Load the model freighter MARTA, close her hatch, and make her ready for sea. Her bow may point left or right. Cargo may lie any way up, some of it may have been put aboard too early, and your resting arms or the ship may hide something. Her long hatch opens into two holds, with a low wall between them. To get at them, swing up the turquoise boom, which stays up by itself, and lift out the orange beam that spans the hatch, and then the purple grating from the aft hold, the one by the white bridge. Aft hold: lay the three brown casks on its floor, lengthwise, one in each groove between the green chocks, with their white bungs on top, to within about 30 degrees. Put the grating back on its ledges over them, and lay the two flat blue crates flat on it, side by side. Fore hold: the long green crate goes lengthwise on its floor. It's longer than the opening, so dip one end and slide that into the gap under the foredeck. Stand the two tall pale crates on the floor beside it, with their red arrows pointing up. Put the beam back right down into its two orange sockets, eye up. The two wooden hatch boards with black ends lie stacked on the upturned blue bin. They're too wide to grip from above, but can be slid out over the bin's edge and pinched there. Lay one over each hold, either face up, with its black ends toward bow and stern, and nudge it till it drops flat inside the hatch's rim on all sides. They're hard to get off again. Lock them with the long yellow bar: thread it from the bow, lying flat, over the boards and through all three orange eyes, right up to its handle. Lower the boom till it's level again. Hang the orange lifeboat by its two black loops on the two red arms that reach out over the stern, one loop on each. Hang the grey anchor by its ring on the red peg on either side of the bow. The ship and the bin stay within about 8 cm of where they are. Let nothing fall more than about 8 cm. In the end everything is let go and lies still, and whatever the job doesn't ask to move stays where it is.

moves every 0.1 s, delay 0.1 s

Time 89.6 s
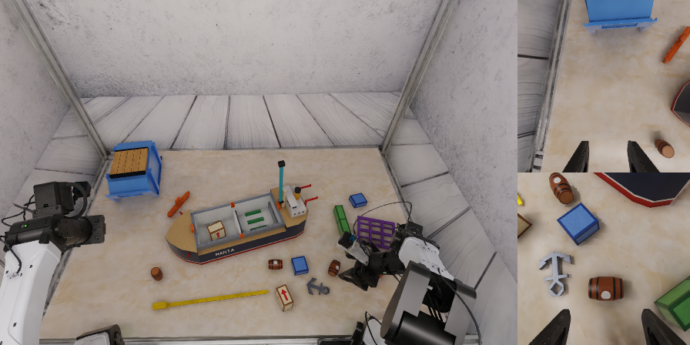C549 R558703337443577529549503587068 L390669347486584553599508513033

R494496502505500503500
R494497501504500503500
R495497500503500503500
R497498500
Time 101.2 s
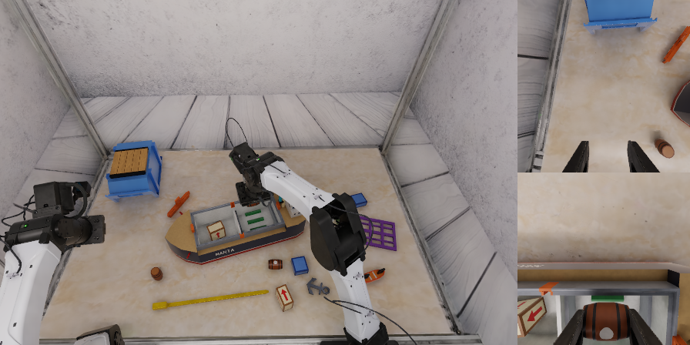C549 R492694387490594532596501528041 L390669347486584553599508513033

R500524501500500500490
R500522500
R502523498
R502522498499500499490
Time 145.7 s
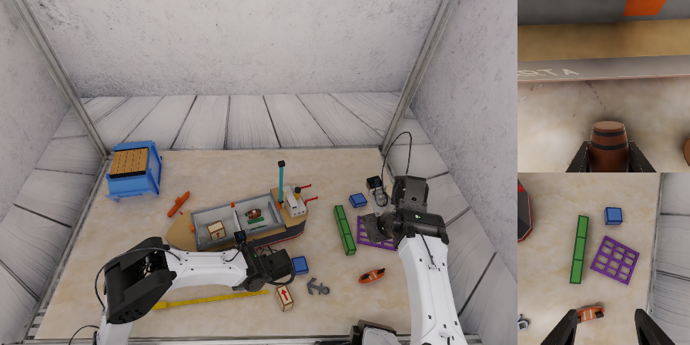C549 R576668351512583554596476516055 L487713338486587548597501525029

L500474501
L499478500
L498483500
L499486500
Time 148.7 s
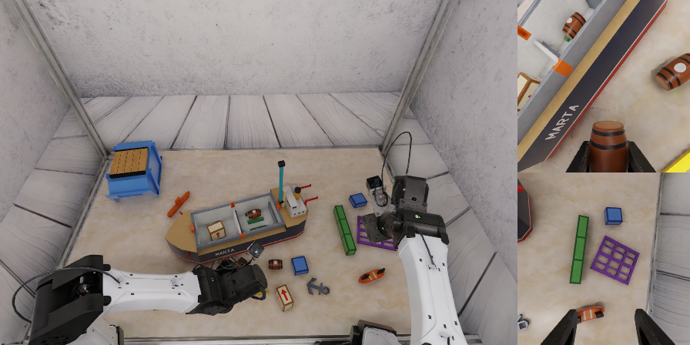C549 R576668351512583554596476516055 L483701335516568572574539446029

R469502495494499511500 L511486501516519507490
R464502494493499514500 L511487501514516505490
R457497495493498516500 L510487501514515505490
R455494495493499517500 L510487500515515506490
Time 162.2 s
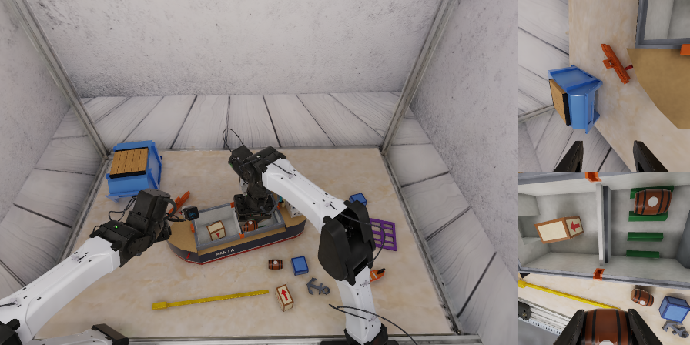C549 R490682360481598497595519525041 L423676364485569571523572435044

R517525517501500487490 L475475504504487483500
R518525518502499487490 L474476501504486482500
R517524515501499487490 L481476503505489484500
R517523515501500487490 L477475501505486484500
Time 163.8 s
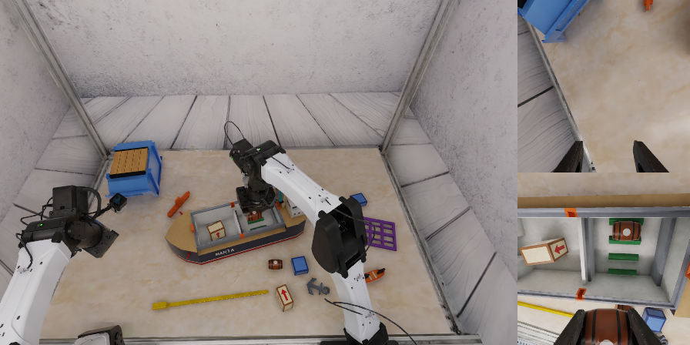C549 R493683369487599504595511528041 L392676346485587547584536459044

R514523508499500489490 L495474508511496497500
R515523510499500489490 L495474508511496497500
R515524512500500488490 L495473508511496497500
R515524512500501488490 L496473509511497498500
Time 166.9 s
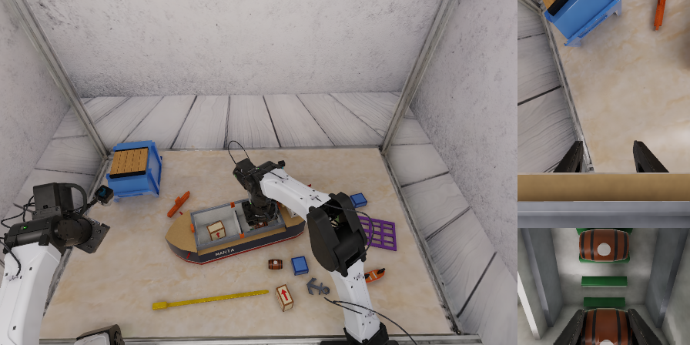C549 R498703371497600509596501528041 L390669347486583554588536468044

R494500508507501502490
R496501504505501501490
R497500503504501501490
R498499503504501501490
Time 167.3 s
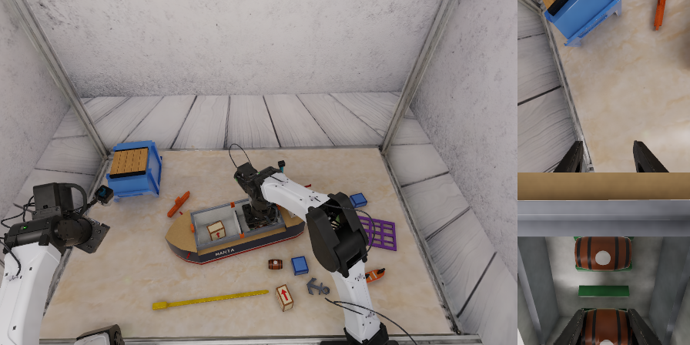C549 R498706372496599511596501528041 L390669347486583554588536468044

R498499502503501501490
R498497502503501501490
R497494502503501500490
R497496501503501500490
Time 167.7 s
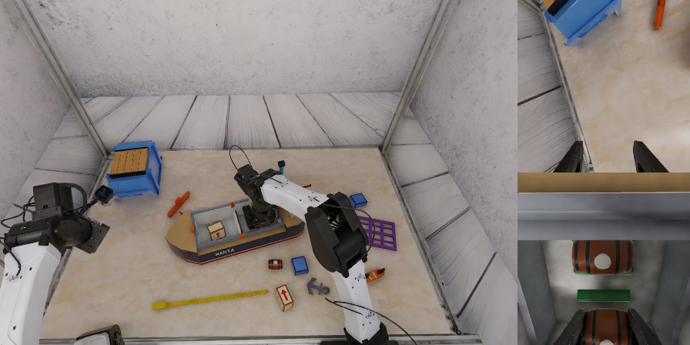C549 R498707372496599512596501528041 L390669347486583554588536468044

R497499502
R498500502
R498501501
R498500501
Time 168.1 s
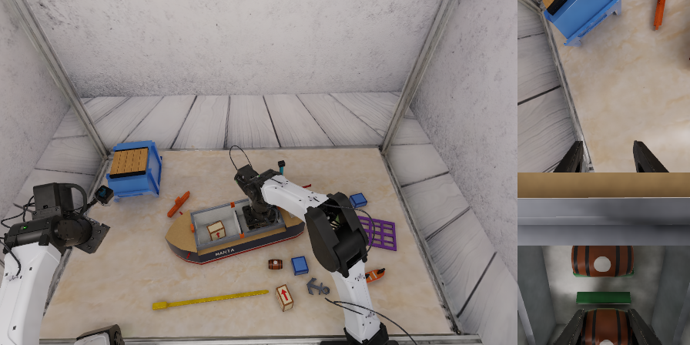C549 R497708373496599513596501528041 L390669346486583553588536468044

R498499500
R499498499
R498498499
R499498499
R499498499
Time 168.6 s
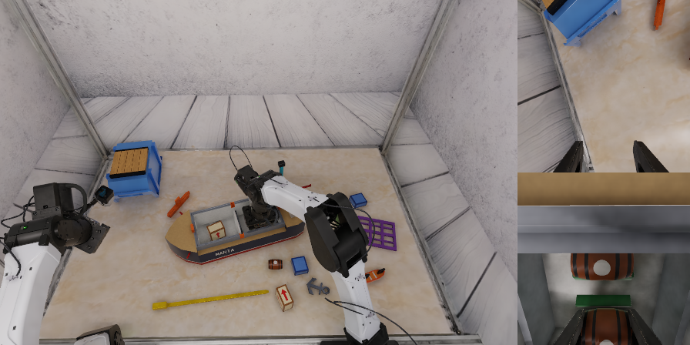C549 R497708373496599513596501527041 L390669346486583553588536468044

R498498499
R498498498
R498498498
R499498498
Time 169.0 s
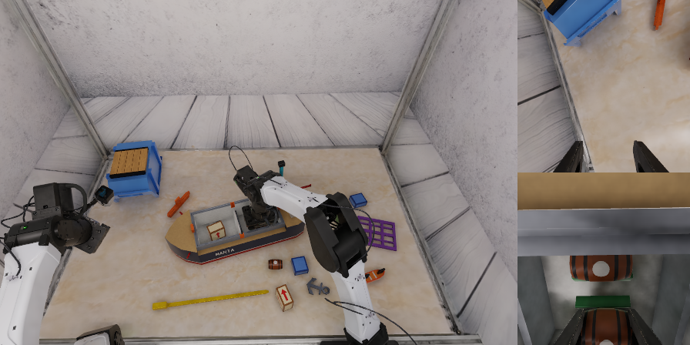C549 R497708373496599515596500527041 L390669346486583553588536468044

R499498498
R500498498
R500498498
hold
hold
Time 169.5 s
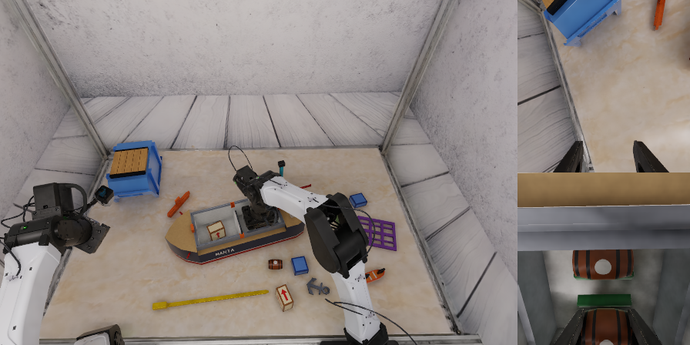C549 R497708373496599515596500527041 L390669346486583553588536468044

hold
hold
R500500500499499500521
R501500500500499500521
R501500500500499500515
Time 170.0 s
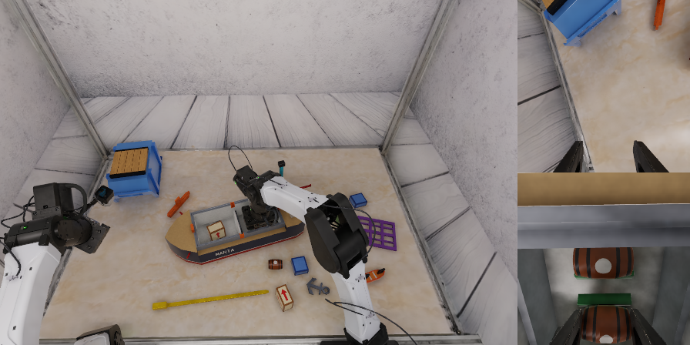C549 R497708373496599515596500527060 L390669346486583553588536468044

hold
hold
hold
R501496500
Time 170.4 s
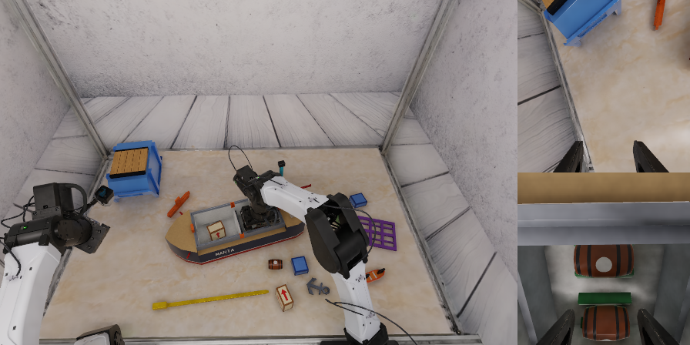C549 R497708373496599515596500527060 L390669346486583553588536468044

R501491499
R502481499499500500500
R502472500
R500462502
R499455504502501501500
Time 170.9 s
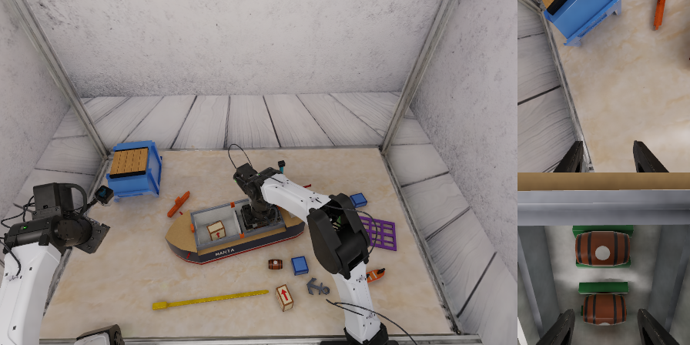C549 R498702371497599512596500528060 L390669346486583553588536468044

R502454495505504501500
R507456485507508500500
R512465474509512500500
R513475467511514499500
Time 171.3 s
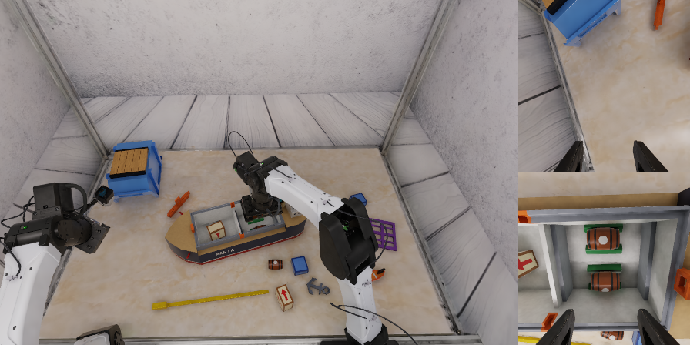C549 R499688367495598518597501524060 L390669346486583553588536468044

R512486472510515499500
R510496476513515502500
R509503478514516503500
R508506480514514504500
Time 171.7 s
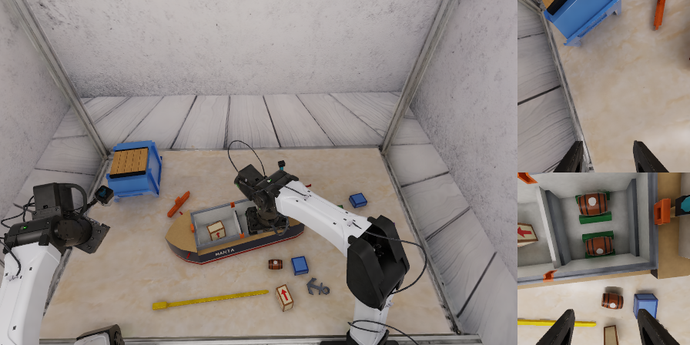C549 R505686353499597524599498514060 L390669346486583553588536468044

R504511486513512504500
R501516494512511504500
R501520496510509503500
R500517499509508503500
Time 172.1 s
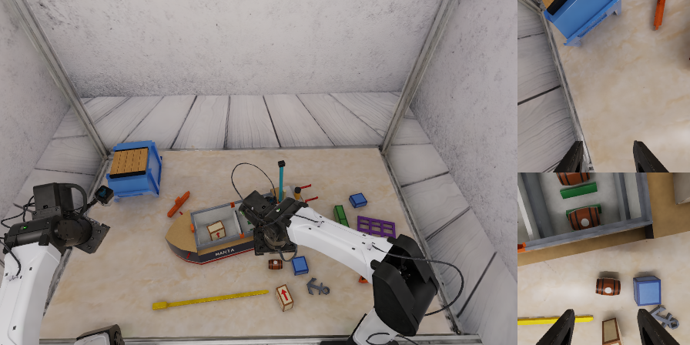C549 R508692343501596529600497506060 L390669346486583553588536468044

R498511502509507504500
R497507505509506504500
R496506506508505503500
R497506506507504502500
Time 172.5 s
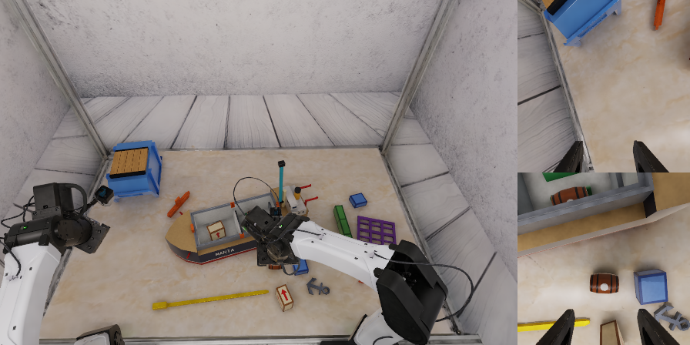C549 R510697340500595532600499503060 L390669346486583553588536468044

R497505506506504502500
R497505506506504502500
R497504506506504502500
R498505505506503501500
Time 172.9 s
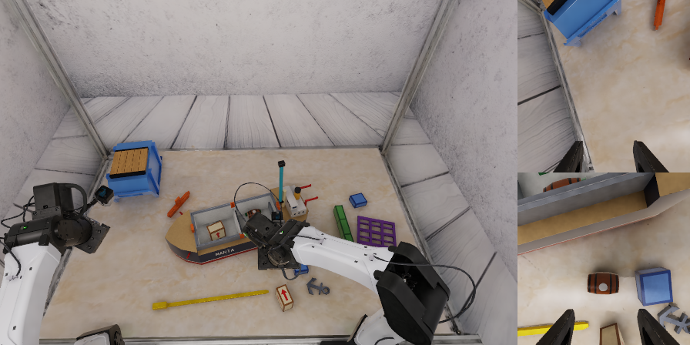C549 R510699339500594533600499501060 L390669346486583553588536468044

R497503506506503501500
R497500508506503501500
R496497509505503502500
R497497509505502501500
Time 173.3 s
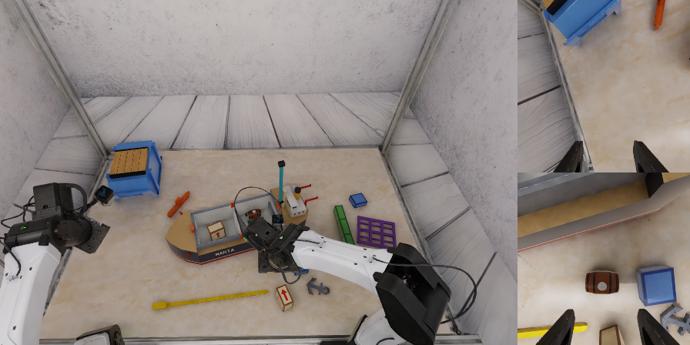C549 R510700339500594534600500500060 L390669346486583553588536468044

R497498509505502501500
R497498509505502501500
R498499507504502501500
R499500505
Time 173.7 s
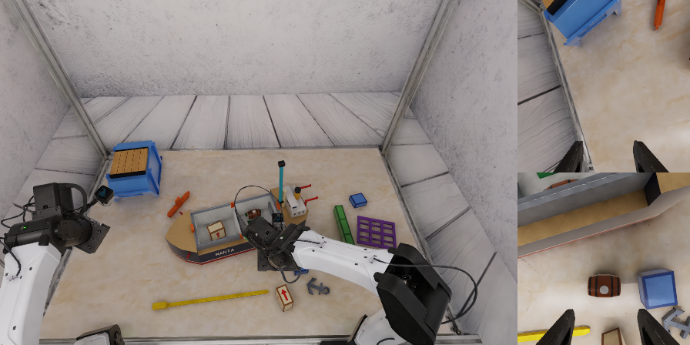C549 R510700340499593537600501499060 L390669346486583553588536468044

R499500502
hold
hold
hold
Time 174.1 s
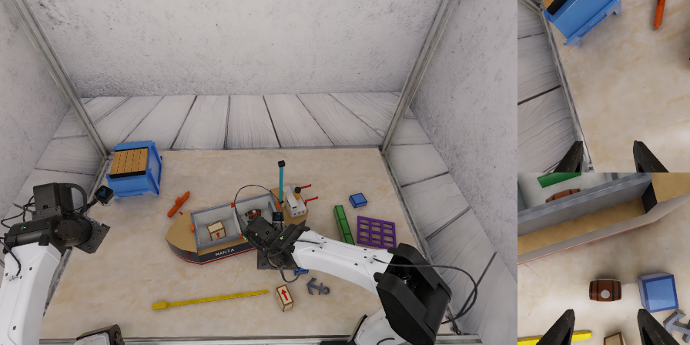C549 R509700341499592538600501498060 L390669346486583553588536468044

R497510504500499500500
R494517508502499501500
R495518508
R498519507
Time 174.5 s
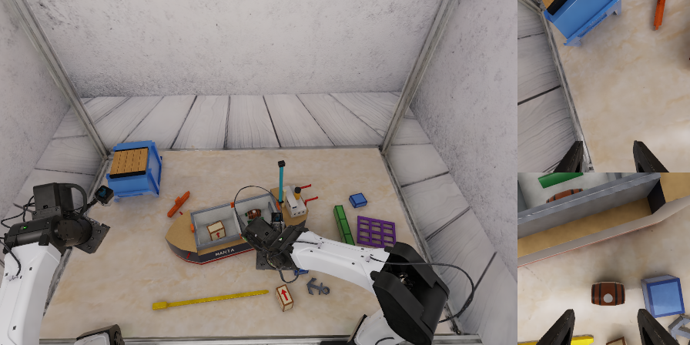C549 R509703342499592539600502498060 L390669346486583553588536468044

R499516507500499500500
R500516506
R501516505
R502513504
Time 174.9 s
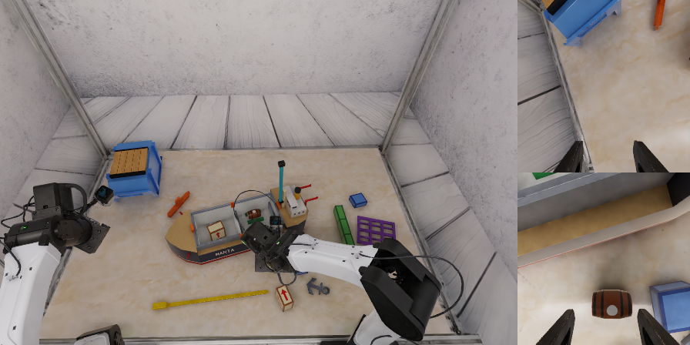C549 R508707342499592539600502499060 L390669346486583553588536468044

R502511504
R502511503499499499500
R503512503
R503512502
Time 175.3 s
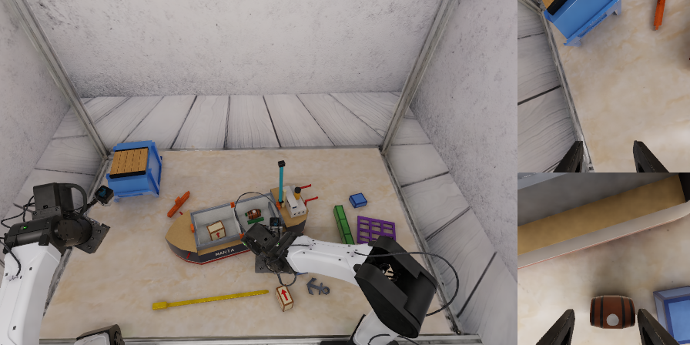C549 R508710343498592540600502499060 L390669346486583553588536468044

R503510502
R503507502
R503506502
R503505502
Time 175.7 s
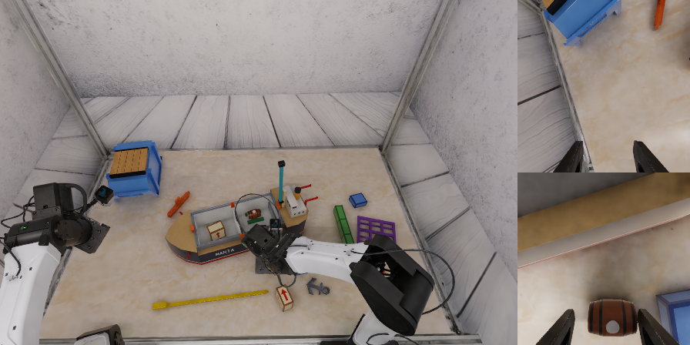C549 R508711343498592540600502499060 L390669346486583553588536468044

R503505501
R503505501498499498500
R503505501498499498500
R503504500
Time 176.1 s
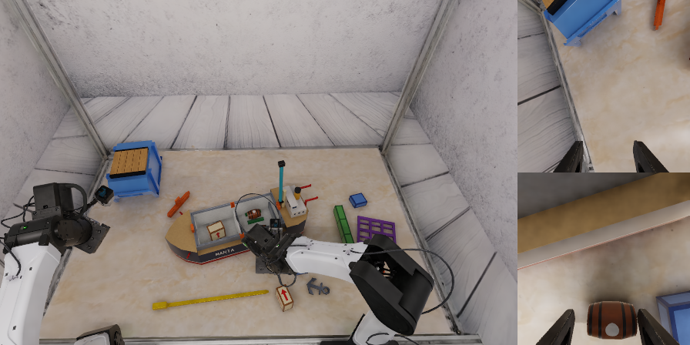C549 R509712344499592539600501499060 L390669346486583553588536468044

hold
hold
hold
hold
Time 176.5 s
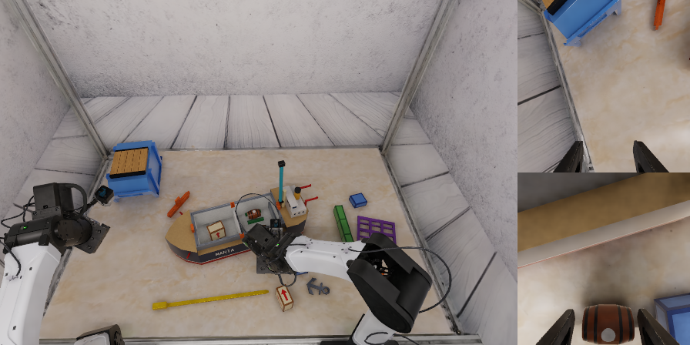C549 R509712344500592539600500500060 L390669346486583553588536468044

R499500499499500500471
R499500500499500500471
R499499500499500501484
R498499501500500501491
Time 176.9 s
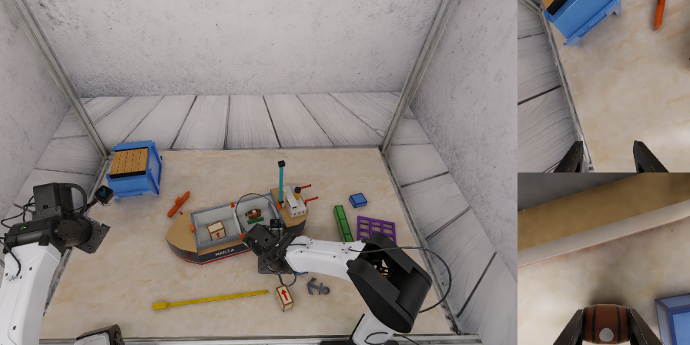C549 R509712344500592539600501500041 L390669346486583553588536468044

R498499501500501501491
R498499501500501501491
R499494500
R499490500
R499481500
R499472502
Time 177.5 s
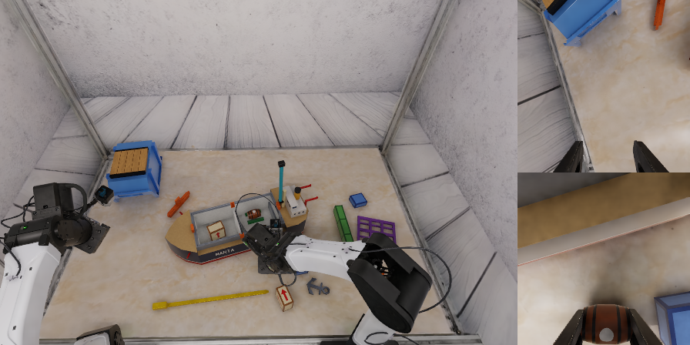C549 R509712343500593537600500500041 L390669346486583553588536468044

R499473502
R500478501
R502487500
R502492500
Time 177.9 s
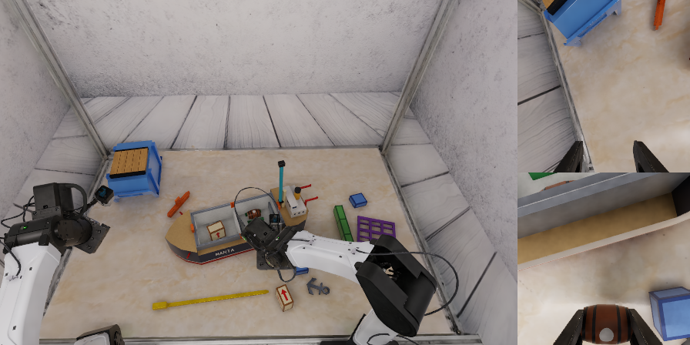C549 R508707343500593537600500500041 L390669346486583553588536468044

R500491501
R499491502
R499491502
R498491503503500502490
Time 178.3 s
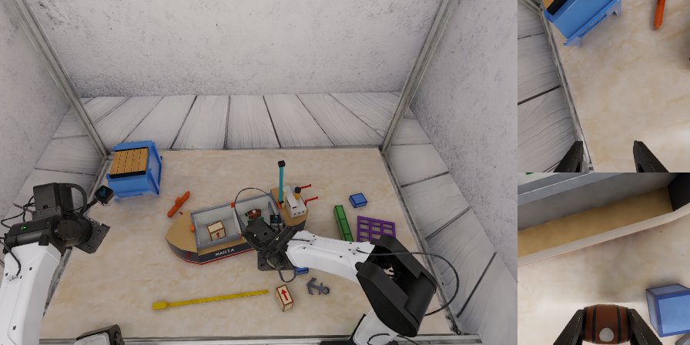C549 R509707343500593537600500500041 L390669346486583553588536468044

R499493502
R499496502
hold
hold
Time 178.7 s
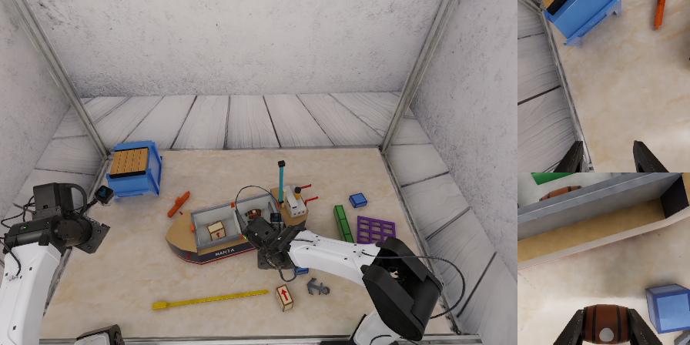C549 R509705343498592538600502500041 L390669346486583553588536468044

hold
R498480508499498498490
R495459515498496498490
R492445523498493498490
R493447523495490496490
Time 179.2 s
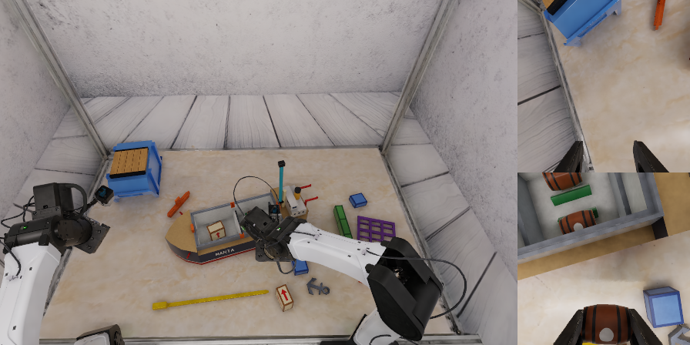C549 R505691350495591542600505500041 L390669346486583553588536468044

R495472521492487493490
R494491522490485492490
R493504520489485493490
R490512524491485495490
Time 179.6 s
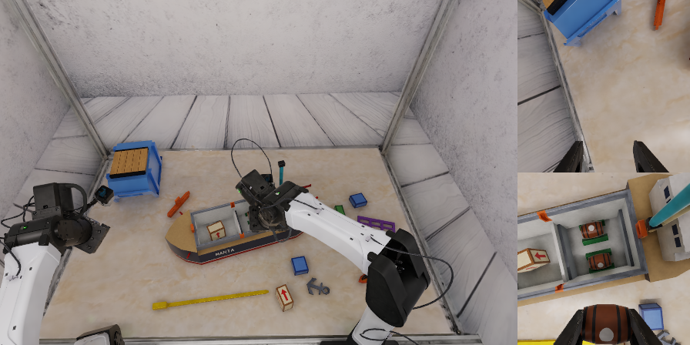C549 R502680361495592540600502509041 L390669346486583553588536468044

R487514526493486497490
R486517526494487498490
R487517521494488498490
R489517517495490499490
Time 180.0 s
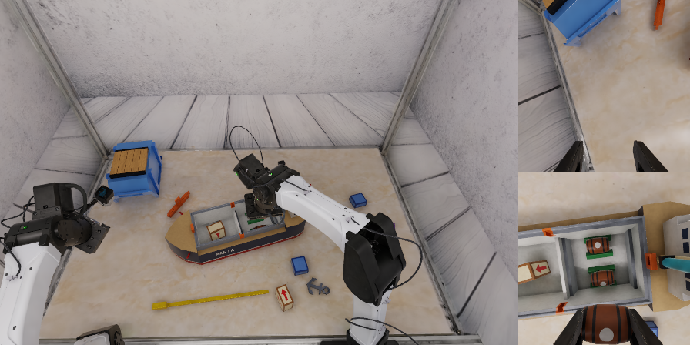C549 R498682370493593536598500518041 L390669346486583553588536468044

R491516513495491499490
R492516511496492500490
R493516509496493500490
R493515507496494500490
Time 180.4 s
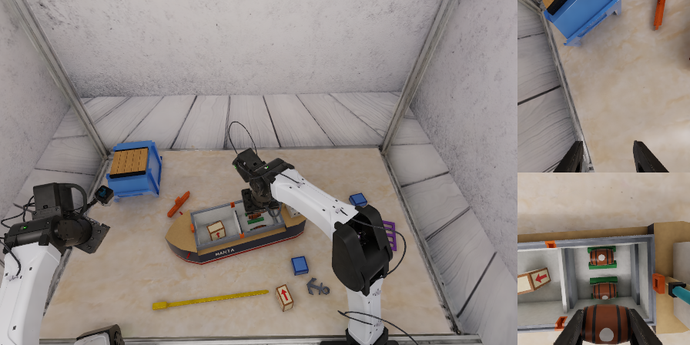C549 R497684374492594534597500523041 L390669346486583553588536468044

R492513508497495500490
R492513508497495500490
R494514508497495500490
R495515506497495500490
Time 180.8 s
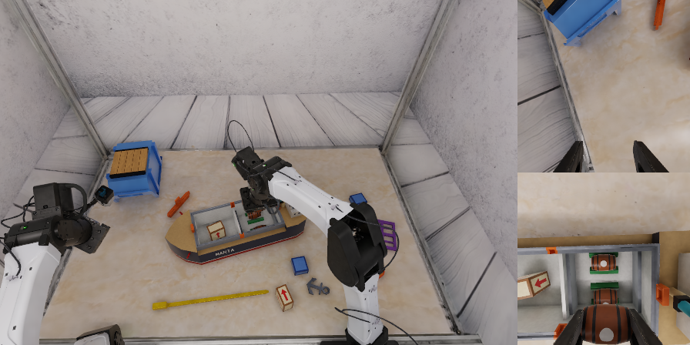C549 R496685377491594534597500526041 L390669346486583553588536468044

R496513504497496501490
R495511502497497501490
R495510502498497501490
R495510502498497501490
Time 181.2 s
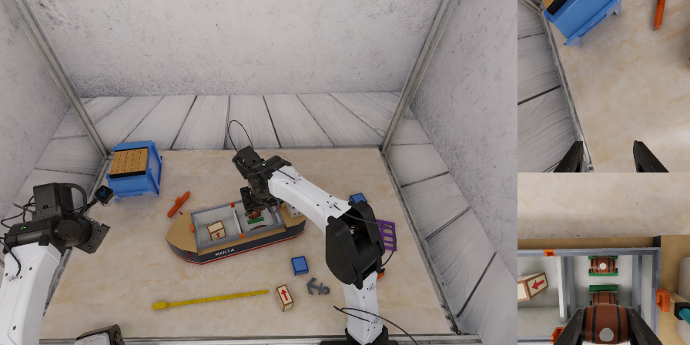C549 R496685378491594533596500527041 L390669346486583553588536468044

R495511502498497501490
R496510501498498501490
R497507501
R499503500
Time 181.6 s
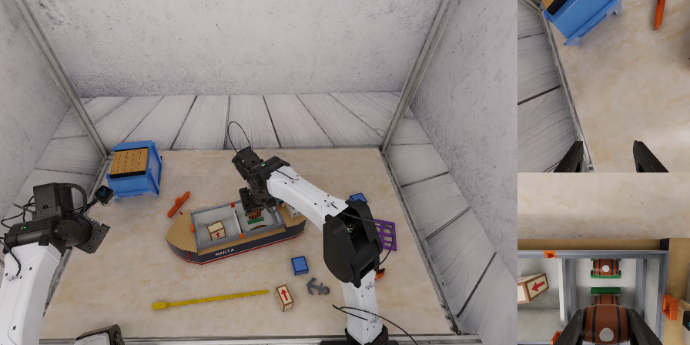C549 R495688378490594531596501529041 L390669346486583553588536468044

hold
hold
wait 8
R499511502
R498521504501500501490
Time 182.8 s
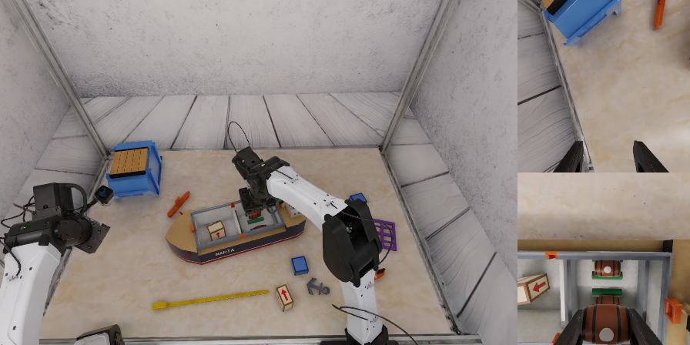C549 R494688378489594531596502529041 L390669346486583553588536468044

R498531505
R498535505
R497522506
R496518506502500501490
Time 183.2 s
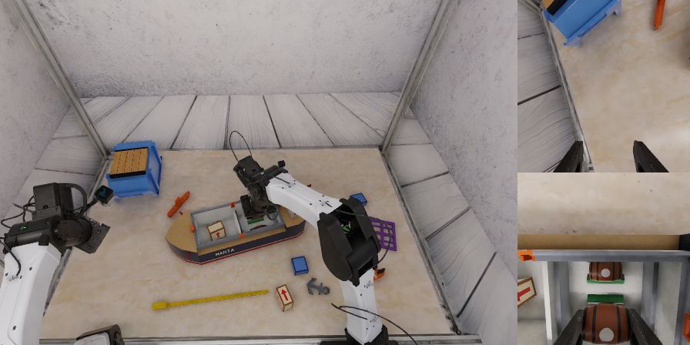C549 R495698378490595530596501529041 L390669346486583553588536468044

R496515504
R498518502500500500490
R499518501
R499515501
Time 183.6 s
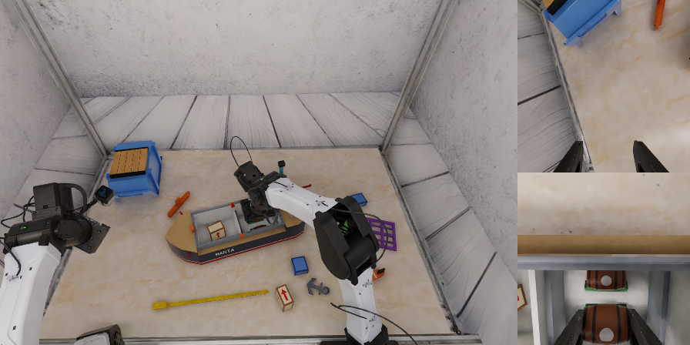C549 R495703379490595530596501529041 L390669346486583553588536468044

R500512500
R500511499499500499490
R500509500
R499506500
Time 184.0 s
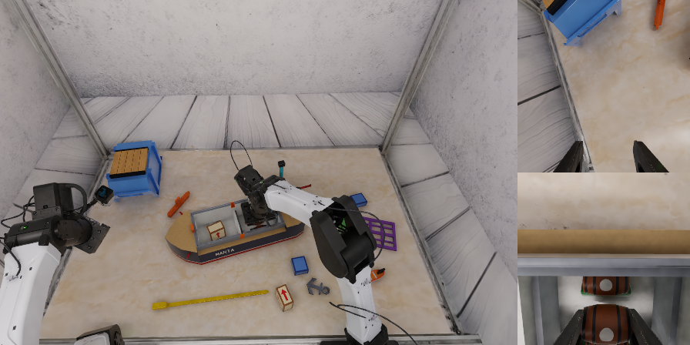C549 R495706378491595530596501529041 L390669346486583553588536468044

R499503501
R499504501
R499506501
R499508500
